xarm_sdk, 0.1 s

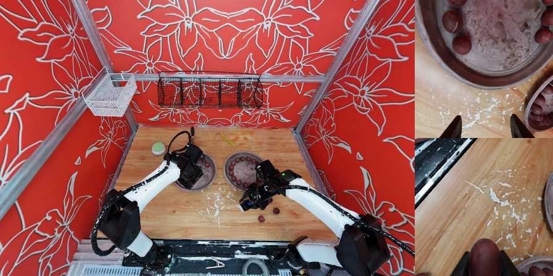R 185 -104 118, -11 58 -80, 81 52 27, 28. L 290 119 121, 21 -19 -96, 70 -65 29, 52. Camera -92 60 861, 66 0 -75, 1 -100 1
right.set_servo_cartesian([184.6, -103.8, 118.0, 161.4, -31.9, 132.8])
right.set_gripper_position(248)
left.set_servo_cartesian([289.9, 118.9, 121.3, 163.3, -0.1, 47.3])
left.set_gripper_position(451)

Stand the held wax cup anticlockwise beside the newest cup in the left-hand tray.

right.set_servo_cartesian([214.1, -67.0, 143.7, 156.0, -44.1, 129.1])
right.set_gripper_position(203)
left.set_servo_cartesian([265.4, 92.3, 148.0, 159.0, -1.1, 34.9])
left.set_gripper_position(459)
